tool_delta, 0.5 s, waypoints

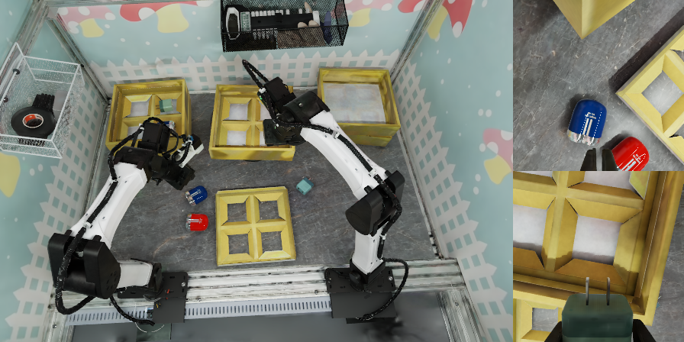R 59 743 487, -11 93 35, 99 6 14, 40. L -200 821 402, 35 90 26, 77 -12 -63, 2. Camera 979, 0 89 45, 100 0 0

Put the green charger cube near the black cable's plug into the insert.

R546489547494505516489 L454480527489503527499
